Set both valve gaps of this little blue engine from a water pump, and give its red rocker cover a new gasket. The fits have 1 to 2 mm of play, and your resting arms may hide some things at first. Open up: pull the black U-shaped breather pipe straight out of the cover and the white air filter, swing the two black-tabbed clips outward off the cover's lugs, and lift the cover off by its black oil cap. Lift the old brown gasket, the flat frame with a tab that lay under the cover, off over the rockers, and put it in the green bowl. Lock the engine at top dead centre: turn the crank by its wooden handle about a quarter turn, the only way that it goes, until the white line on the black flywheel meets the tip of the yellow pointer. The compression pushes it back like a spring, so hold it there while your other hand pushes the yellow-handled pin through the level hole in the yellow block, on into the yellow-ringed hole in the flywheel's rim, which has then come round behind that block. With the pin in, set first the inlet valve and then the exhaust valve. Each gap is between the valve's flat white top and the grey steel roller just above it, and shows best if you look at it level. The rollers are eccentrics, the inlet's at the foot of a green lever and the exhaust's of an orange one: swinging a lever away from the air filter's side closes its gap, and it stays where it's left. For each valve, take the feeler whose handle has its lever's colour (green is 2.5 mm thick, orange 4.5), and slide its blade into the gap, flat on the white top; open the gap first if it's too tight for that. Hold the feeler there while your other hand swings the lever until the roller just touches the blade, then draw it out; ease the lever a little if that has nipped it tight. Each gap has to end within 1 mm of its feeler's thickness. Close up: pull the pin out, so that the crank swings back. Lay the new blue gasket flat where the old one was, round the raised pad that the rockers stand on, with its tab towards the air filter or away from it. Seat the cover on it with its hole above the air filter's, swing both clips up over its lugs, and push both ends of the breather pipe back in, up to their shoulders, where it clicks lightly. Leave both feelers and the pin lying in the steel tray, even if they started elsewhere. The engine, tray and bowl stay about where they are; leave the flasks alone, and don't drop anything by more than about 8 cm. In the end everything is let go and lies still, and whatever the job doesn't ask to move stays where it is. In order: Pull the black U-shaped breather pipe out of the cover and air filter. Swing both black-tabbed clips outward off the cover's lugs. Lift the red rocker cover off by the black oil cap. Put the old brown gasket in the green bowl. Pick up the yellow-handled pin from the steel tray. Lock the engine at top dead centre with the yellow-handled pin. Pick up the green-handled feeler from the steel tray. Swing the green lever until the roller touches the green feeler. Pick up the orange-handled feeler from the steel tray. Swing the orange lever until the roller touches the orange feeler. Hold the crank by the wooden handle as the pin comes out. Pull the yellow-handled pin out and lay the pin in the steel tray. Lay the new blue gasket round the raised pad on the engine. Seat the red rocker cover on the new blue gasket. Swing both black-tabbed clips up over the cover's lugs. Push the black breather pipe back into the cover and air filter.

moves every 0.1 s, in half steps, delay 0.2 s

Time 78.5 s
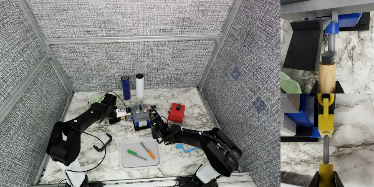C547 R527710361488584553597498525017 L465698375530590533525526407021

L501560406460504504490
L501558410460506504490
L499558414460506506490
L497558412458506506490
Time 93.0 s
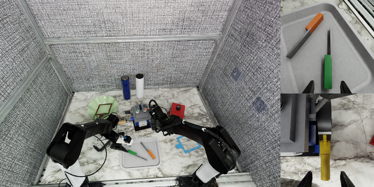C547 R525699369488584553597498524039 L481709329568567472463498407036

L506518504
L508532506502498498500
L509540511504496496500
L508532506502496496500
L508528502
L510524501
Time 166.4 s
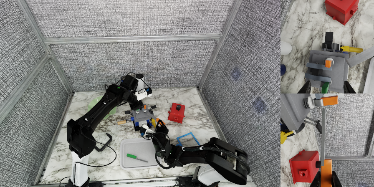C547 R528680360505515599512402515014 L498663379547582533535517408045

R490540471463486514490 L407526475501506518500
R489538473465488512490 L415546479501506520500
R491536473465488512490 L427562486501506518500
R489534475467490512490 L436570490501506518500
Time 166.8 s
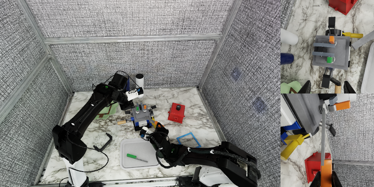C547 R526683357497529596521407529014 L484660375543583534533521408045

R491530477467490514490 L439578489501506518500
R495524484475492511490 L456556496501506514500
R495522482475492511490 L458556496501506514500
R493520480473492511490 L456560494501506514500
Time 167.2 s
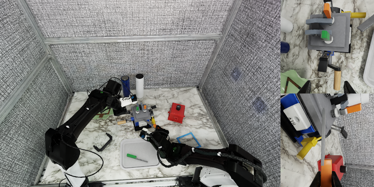C547 R524686354489541591527413542014 L475670372538587532530522407045

R491518479471490512490 L445578485499506516500
R495514486477492511490 L455564489499504514500
R493518484475492511490 L459564486497502512500
R491520479471490510490 L461564480493502510500
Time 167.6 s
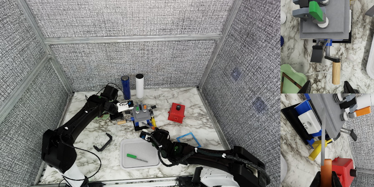C547 R522687351482549585531421552014 L469679369533589531527523406045

R489518477469490512490 L456574469489500511500
R487516473465488516490 L465556478491500510500
R484518471461486520490 L479534489496500508500
R484522467457484520490 L488514497
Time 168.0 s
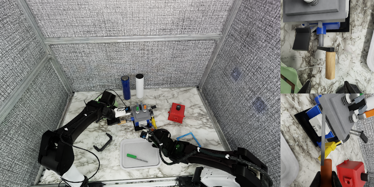C547 R520689349475557578534430563014 L464688365530591528526520406045

R482522465455482522490 L490510497
R480526461453480519490 L490512495
R478528459451478517490 L490516493496502504500
R476528457449478519490 L490516493494502504500
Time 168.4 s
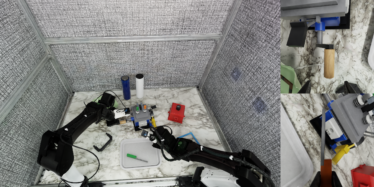C547 R518692346463567564537447576014 L464688366530591530526522406045

R476528455447476519490 L492514494494500504500
R477532451445476517490 L494510496
R475532449443474517490 L498510494
R470524462449478517490 L498508496
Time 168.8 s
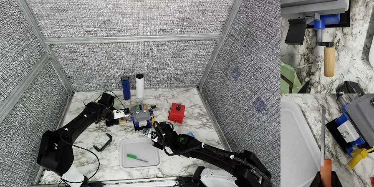C547 R516694343452574546536469588014 L463689366529591529525522406045

R467516476455482520490 L500508496
R458530470469492516490 L500506498
R448548457481500511490 L500506500
R458544460488502505490 L500504500
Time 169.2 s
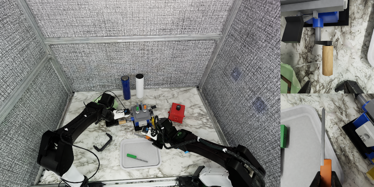C547 R512697341443577529533489594014 L463689365528592528525521406045

R465556452490496501490
R472556458494494502490
R480552463496494502490
R492560469494494498490
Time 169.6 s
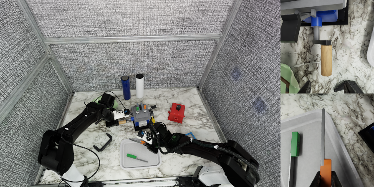C547 R504703334440576525531494595014 L462690365528592527525520405045

R503556486
R509558490496500496490
R511552489496498494490
R511544489496498494490
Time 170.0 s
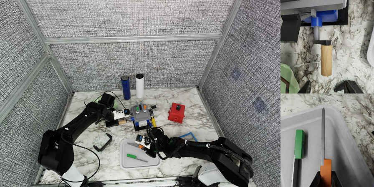C547 R503710331440576523530495595014 L462690365528592527525520405045

R509540488496498496490
R511538485494498494490
R513538481492496494490
R515536477490494493490
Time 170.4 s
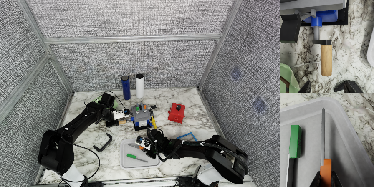C547 R503714331440577523530495595014 L462690365528592527525520405045

R516536473488494493490
R518538469486492491490
R516534473488492493490
R513530475488494493490
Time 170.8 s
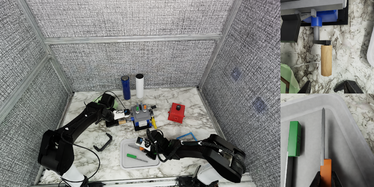C547 R503715331441577522530496595014 L462690365528592527525520405045

R513528477490494493490
R513526479490494493490
R513524479490494493490
R513526479490494493490
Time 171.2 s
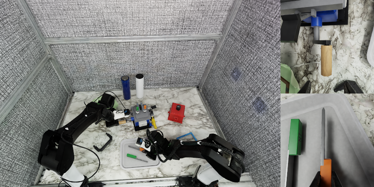C547 R504716330441578521529497595014 L462690365528592527525520405045

R513522481492496494490
R511518485494496496490
R507508490
R504504494
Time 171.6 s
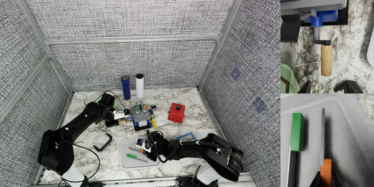C547 R505718328442579517528500596014 L462690365528592527525520405045

R502502498
hold
hold
hold
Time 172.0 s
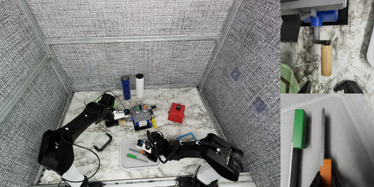C547 R505719327442580516527500596014 L462690365528592527525520405045

hold
R502500502502500498514
R502500502502502498505
R506498498500502496514
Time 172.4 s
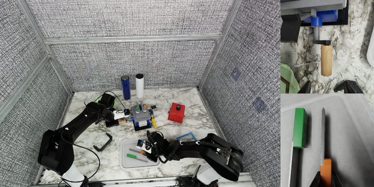C547 R505719327442580516527500596014 L462690365528592527525520405045

R510496495496502492506
R515484491494498492506
R515466489494496494500
R515440491496498496500
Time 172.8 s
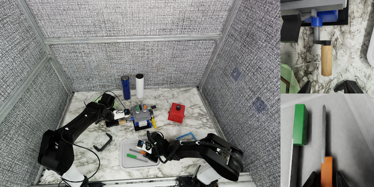C547 R507720326444582514527501596028 L463690365528592527525520405045

R517422491
R519410513500514498500
R526408536504530496500
R533426554502544494500
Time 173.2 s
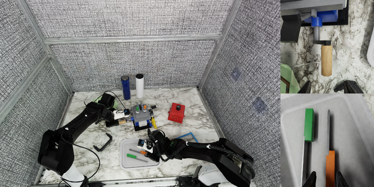C547 R508709325444582514525501597028 L463690365528592527525520405045

R541442562500554492500
R544458567497560490500
R542462568497562490500
R540460574498562494506
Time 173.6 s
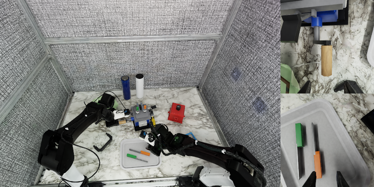C547 R512700333450583526544499590028 L463690365528592527525520405045

R538462578498564496506
R540474580498564496507
R539482582498564498500
R537490584500564500505
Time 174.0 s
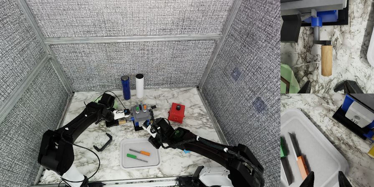C547 R516694343460584537567499574035 L463690365528592527525520405045

R533494584502562500500
R523492563504548502500
R521494557504542502500
R519494551506540502500
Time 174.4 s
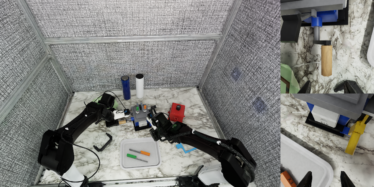C547 R521696353473586544584499554039 L463690365528592527525520405045

R517494555506538502500
R513494549506534502500
R512490545506528502500
R508490540506524502500
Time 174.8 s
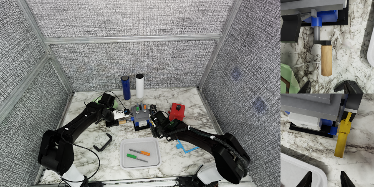C547 R523699358480587546591499542039 L463690365528592527525520405045

R506490538506522502500
R506492536506520502500
R506492534506520500500
R506490534506518500500
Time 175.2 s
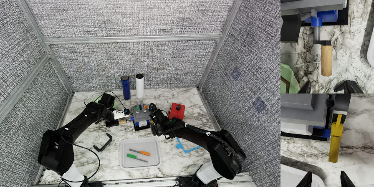C547 R524700361484587546594499535039 L463690365528592527525520405045

R502486530508516500500
R505484524508512502500
R503484520508510502500
R503484520508510500500
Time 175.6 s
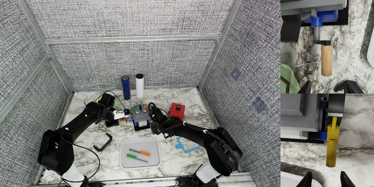C547 R524701362486588546595499531039 L463690365528592527525520405045

R503484520508508500500
R503484520508508500500
R501486516506506500500
R501490512504506500500
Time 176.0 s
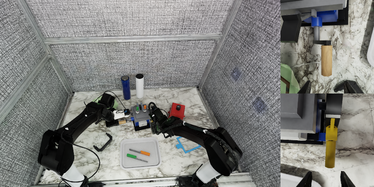C547 R525701363487587547596498529039 L463690365528592527525520405045

R502496506
R502500502
hold
hold
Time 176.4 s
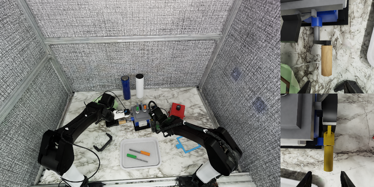C547 R525699365488586550596498527039 L463690365528592527525520405045

hold
R495516512506498502500 L517520515506502492500
R493532526512498505500 L533540528511502487500
R495532524510498505500 L531542524509502486500
R497544510502496502500 L521556513500500494500
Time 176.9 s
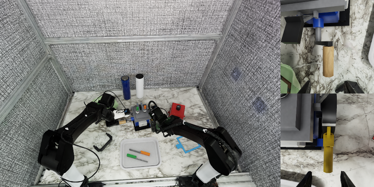C547 R524700367487584552597499526039 L464690367530590531526524406045

R494544502498492504500 L514556509498498500500
R494536496498492502500 L510546503
R496542492496492500500 L506546494494500502500
R498540492496492500500 L507544490494500504500
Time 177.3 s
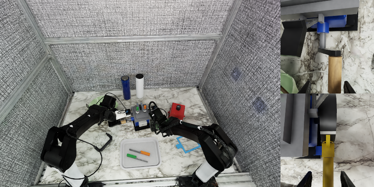C547 R524705370486584553597500525039 L465697370531589532527524407045

R499536490494492500500 L507536490494500504490
R503532486494494498500 L505532486494500504490
R503522486494494498500 L505526486494500502479
R501518486496494498500 L503522490496500502484
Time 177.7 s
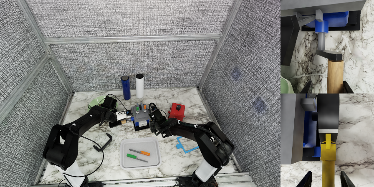C547 R524709370486584552597500526039 L466699370531590531527523406036

R503518484496494498500 L502518494498500502491
R503518484496494498500 L500514500
R503520484494494498500 L502514500
R501516486496494498500 L500514500
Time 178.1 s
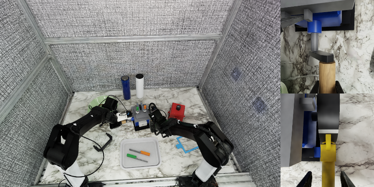C547 R524709370486584552597500526039 L466700369531591529526521406020

R498508492 L500512500500498502487
R498504494 L500510500500498502487
L500508500498498502488
L498508500498498500488
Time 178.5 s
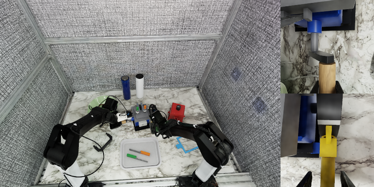C547 R524711368485585550596500528039 L466701369531590530526522406020

L498508500498498500488
R504494506502504500460 L500504502500498500490
R505490512504508498460 L502500502502498500490
R503490510504506500482 L502506500
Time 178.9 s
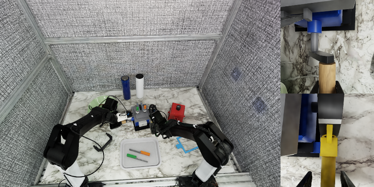C547 R525711369486585551596499528018 L466701369531590529526522406020

R500490508504504502483 L502510496
R499490510504504502483 L502512494
R500490508504504502483 L500516492
R498490508 L499518488
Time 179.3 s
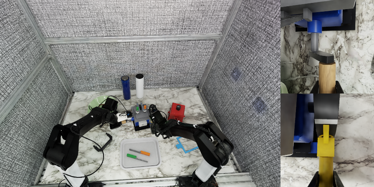C547 R525711369487585551596499527017 L466701369531590531526524406020

R498490508 L497518490496498502490
R500490508 L493518490494498502490
R500492508 L493518490494498502490
R498492508 L495518490494498502490
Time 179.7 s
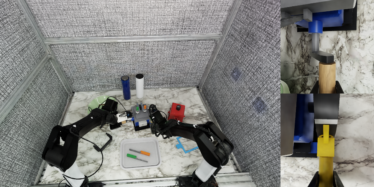C547 R525711369487585551596499527017 L466701369531589533526526407020

R498492508 L497518488494500502490
R500492508 L497518488494500502490
R500492508 L497518488494500502490
R500492508 L497518488494500502490
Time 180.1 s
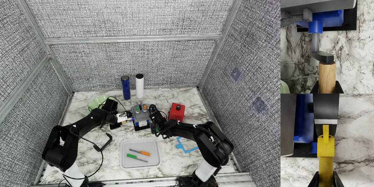C547 R525711369487585551596499527017 L466701369531589533526526407020

R500492508 L497518488492500502490
R500492508 L497518488494500502490
R500492508 L497518488494500502490
R498492506 L497518488494500502490
R498492506 L497518488494500502490
R500492506 L497518488492500502490
R500492508 L497518488494500502490
R500492508 L497518488494500502490
R498492506 L497518488494500502490
R500492500 L497518488492500502490
R502492494 L497518488492500502490
R504492492 L497518488494500502490
R507494488 L497518488494500502490
R509494482 L497518488494500502490
R509494480 L497518488492500502490
R511492475 L497518488492500502490
R514492469 L497518488492500502490
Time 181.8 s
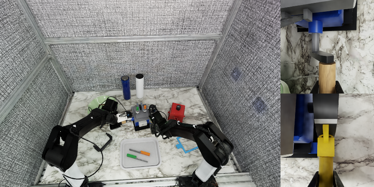C547 R525711369487584552597499526017 L466701369531589533526526407020

R514494467 L497518488494500502490
R516494461 L497518488494500502490
R517494455 L497518488492500502490
R519494455494500498490 L497518488492500502490
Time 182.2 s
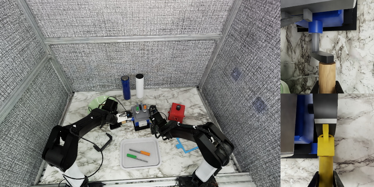C547 R525711368486583554597500525017 L466701369531589533526526407020

R516496459494500498490 L497518488494500502490
R516498463 L497518488492500502490
R514498467 L497520488492500502490
R514500465 L499522486490500501490
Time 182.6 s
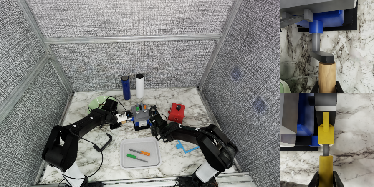C547 R526710364488584553597499525017 L466700369531589534525527407020

R514500467 L499522484490500501490
R514500467 L499522484490500501490
R514500473 L499522484490500501490
R511500477 L497524482488498499490
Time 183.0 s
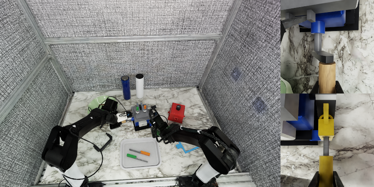C547 R526710362488584553597498525017 L466700370530589535525528407020

R511500481 L499526480488498499490
R511500481 L499526478486500499490
R511500481 L499528476484500499490
R511500481 L499530474482498499490
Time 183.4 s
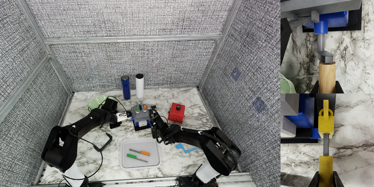C547 R526710361488584553597498525017 L466699371530588537525530408020

R509500484 L502532470482500499490
R504502492 L502534468480500499490
R500510494 L502536464478498497490
R498516494 L502538460476498497490
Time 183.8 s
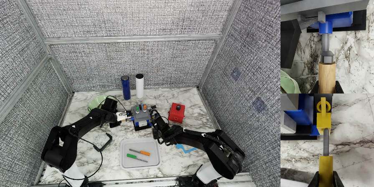C547 R528708360488583554597499524017 L465698373529587540525534409020

R498516494 L502540456472498496490
R498516494 L503540452472498496490
R498516494 L503540450470498496490
R498514494 L505540450470498494490
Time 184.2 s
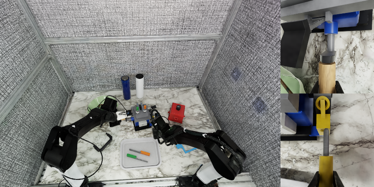C547 R528708360488583554597499524017 L465698374528586543525536410020

R498514496 L505540448470498494490
R500510496 L505540448468498494490
R498506496 L507542446468498494490
R498504494 L507542446468498494490
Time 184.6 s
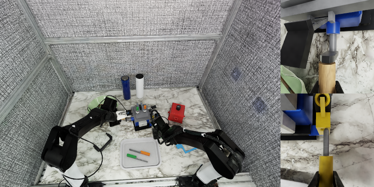C547 R528709360488584554597499524017 L465698375528586543525537410020

R498502494 L507542446468498494490
R500502496 L507542446468498494490
R502502496 L507542444468498494490
R502502496 L507542444468498494490
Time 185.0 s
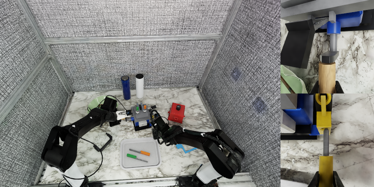C547 R527709360487584553597499524017 L465698375528586544525537411020

R502502496 L507542444468498494490
R502502496 L507542444468498494490
R504502496 L507542444468498494490
R503494474496492498490 L502528458466498494490
R503484452492486498490 L498514472466498494490
R489480451496472500490 L495508490468498494490
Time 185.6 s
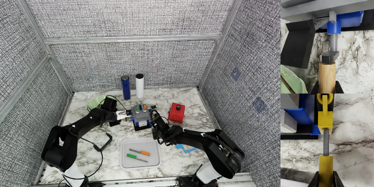C547 R527710359487584553597500525017 L464698375528586544525537411020

R470476458502462506490 L490502499470498494490
R466488462504454504490 L487504509474498497490
R466496460504450502490 L487506517476498497490
R462492460506446504490 L489512519480500497490
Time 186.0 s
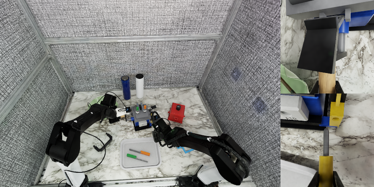C547 R526708353479585548592501538017 L463698380529588538525531408020

R458486462506446506490 L489516521484500495490
R458484462506446506490 L494508508488500495514
R458486460506444506490 L496498498490500495500
R460488458506444506490 L497494490490502495522
